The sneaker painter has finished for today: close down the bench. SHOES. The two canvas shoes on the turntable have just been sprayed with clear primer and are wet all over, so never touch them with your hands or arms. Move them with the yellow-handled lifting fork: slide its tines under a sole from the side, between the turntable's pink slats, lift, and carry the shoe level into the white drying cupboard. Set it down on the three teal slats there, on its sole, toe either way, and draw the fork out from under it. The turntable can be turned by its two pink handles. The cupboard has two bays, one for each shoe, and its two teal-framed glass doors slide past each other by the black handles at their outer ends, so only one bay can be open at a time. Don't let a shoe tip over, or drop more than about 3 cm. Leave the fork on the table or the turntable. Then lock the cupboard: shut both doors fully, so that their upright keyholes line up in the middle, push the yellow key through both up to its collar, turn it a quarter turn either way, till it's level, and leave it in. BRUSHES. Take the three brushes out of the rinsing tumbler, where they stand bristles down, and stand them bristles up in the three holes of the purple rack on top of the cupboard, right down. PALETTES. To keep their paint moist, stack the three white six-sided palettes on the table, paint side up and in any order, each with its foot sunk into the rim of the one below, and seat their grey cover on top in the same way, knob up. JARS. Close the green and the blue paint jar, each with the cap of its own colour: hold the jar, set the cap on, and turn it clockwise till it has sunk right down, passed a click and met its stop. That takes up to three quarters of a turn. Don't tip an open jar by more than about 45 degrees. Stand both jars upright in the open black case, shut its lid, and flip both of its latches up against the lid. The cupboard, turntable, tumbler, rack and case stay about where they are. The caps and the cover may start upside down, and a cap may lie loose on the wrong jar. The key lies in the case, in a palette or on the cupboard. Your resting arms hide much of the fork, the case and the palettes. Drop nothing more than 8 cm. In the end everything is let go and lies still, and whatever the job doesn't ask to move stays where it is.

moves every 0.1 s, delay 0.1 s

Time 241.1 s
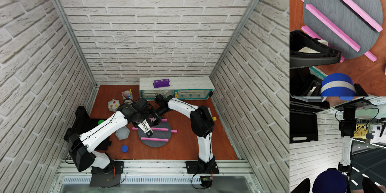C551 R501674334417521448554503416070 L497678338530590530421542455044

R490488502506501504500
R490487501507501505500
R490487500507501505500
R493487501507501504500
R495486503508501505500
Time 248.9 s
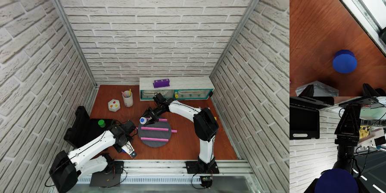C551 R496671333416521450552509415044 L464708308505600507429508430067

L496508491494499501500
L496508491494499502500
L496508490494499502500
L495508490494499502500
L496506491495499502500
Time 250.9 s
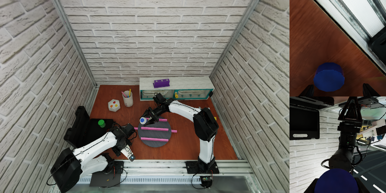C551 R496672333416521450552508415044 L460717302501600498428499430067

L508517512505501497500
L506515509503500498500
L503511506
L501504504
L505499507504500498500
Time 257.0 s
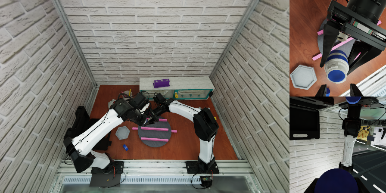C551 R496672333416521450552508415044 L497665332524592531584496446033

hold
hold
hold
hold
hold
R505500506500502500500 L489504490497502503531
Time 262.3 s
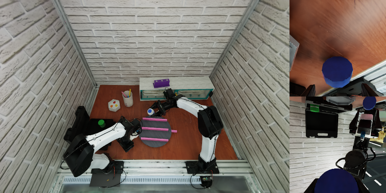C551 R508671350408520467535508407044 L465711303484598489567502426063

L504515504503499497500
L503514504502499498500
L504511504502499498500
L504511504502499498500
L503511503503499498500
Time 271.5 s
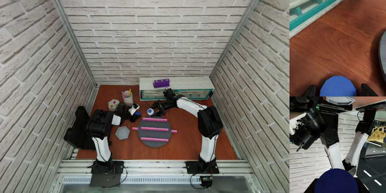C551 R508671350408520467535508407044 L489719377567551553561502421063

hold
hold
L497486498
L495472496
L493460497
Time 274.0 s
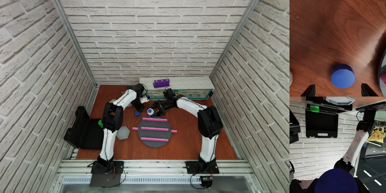C551 R508671350408520467535508407044 L487710378506599510559504419063

L490500488495498506500
L494499493497498504500
L495499494497498503500
L497499496498499502500
L499499498
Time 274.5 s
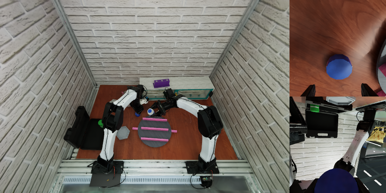C551 R508671350408520467535508407044 L484710374501600504560503420063

hold
hold
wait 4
L502512501
L503523501
L503531500
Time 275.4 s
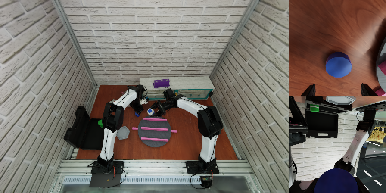C551 R508671350408520467535508407044 L484711374500600503560503420063

L502535500
L501530501
L501523503
L501514503
L501509502
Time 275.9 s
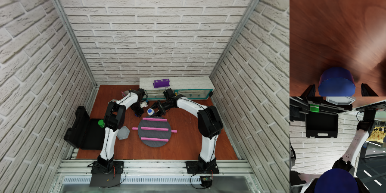C551 R508671350408520467535508407044 L484720373500600502560502420063

L500506501
L499506499
L498506498
L498506497
L498505498499500501469
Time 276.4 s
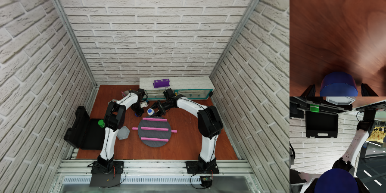C551 R508671350408520467535508407044 L485721374500600503560503420063

L499502499500500501469
L500501500500500500484
L500500500500500500489
L500500500500500500489
L500500500500500500489
L500487500
L500473500
L501460496501498498490
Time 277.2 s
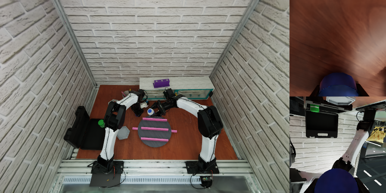C551 R508671350408520467535508407044 L484722373500600503560502420044

L502449492502497496490
L502436481504493493490
L505422475506491490490
L508414469507488487490
L509417464505487486490
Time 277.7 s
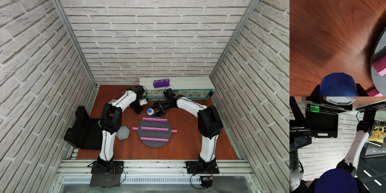C551 R508671350408520467535508407044 L485705371503600508565504424044

L509424461502487486490
L510429460501486486490
L515430461501486486490
L520426464503485485490
L528432467505485484490
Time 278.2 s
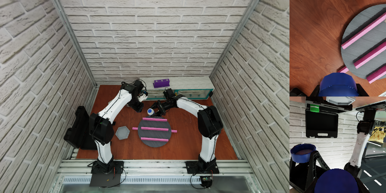C551 R508671350408520467535508407044 L490679359515598515576498435044

L533441468504485484490
L532457473503487487490
L528468481502488489490
L520476488502490491490
L512479494503492493490
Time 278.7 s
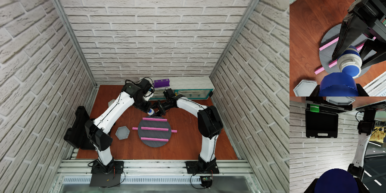C551 R508671350408520467535508407044 L504665349525594521583490446044

L509483499504494494490
L509486501505496494490
L509489503506497494490
L507489504506498495490
L504492503505498496490
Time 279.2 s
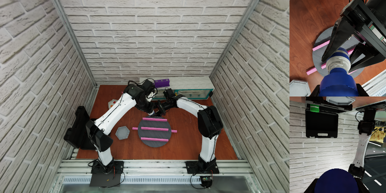C551 R508671350408520467535508407044 L508665348527594522586487451044

L504491504505499496490
L503494504505499496490
L504494504505500496490
L503492503505500497490
L502488502505500496490
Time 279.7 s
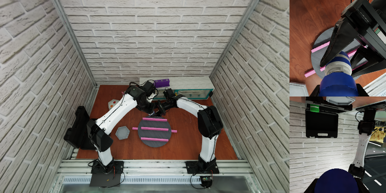C551 R508671350408520467535508407044 L509667349527594522587486452044

L502487502505500496490
L501487501505500496490
L501487501505500497490
L500486501504500497490
L500486500504500497490
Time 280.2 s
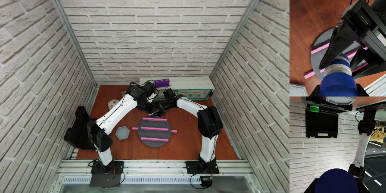C551 R508671350408520467535508407044 L510668349527593523587486452044

L500488500503500497490
L501491501503500498490
L501495502
L501499502
hold
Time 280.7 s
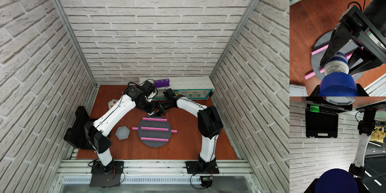C551 R508671350408520467535508407044 L509664349529592526586486452044

hold
hold
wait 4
L500505499
L499508499499501500490
L498511498
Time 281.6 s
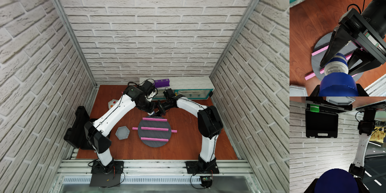C551 R508671350408520467535508407044 L510664350530591527586486452044

L497514495497501500490
L497510495
L497504495
L498500496
L498500495
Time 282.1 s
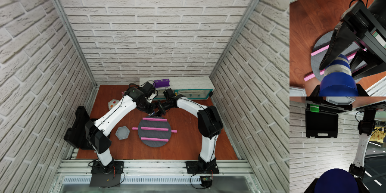C551 R508671350408520467535508407044 L510668350529592526587486452044

L499503495
L499507496
L501508497
L502509498
L503508499
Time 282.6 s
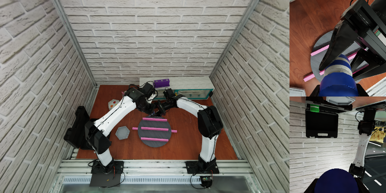C551 R508672350408520467535508407044 L510669350529592526587486452044

L503508500
L503508500
L503510500
L503508500
L502506500
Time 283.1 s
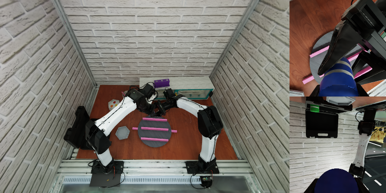C551 R508672350408520467535508407044 L510671350529592526586486452044

L501504499
L500504500
L501504499494485496490
L501504499488470492490
L501504499483458489490
L500504499481451487490
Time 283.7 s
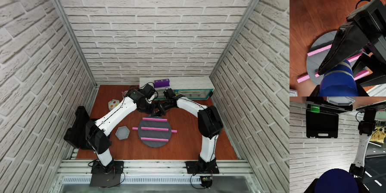C551 R509672350408521467535508407044 L511671351530592526592480466044

L499504499480447486490
L499504499479446486490
L499504499478445486490
L498504498477443486490
L498504498476440485490
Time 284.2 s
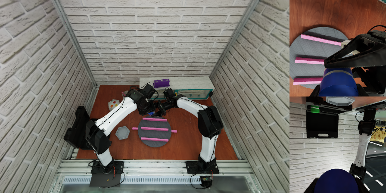C551 R509672350408521467535507406044 L513671352530592524590464525044

L498504498476438485490
L498504497475437485490
L497504497475437485490
L496505497480453489490
L496505496486468493490
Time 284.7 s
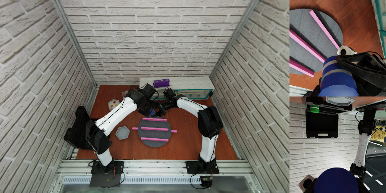C551 R509672350408520467535507407044 L513670353532592522549464580044

L496505496490480497490
L495505496492486498490
L495505496493488499490
L495505495493490500490
L495506496494491500490
